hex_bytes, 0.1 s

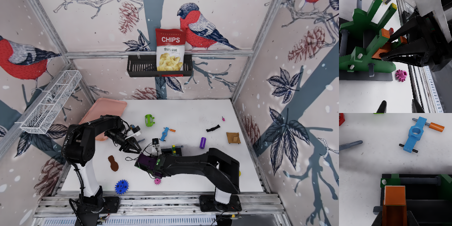R -74 781 350, -8 71 70, 99 0 11, 20. L -176 749 363, 83 40 -40, -9 -60 -79, 28. Camera 881, -1 77 64, 100 1 0

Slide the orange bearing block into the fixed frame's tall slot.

7ED7FF813800800800FFF800800800800800800B71
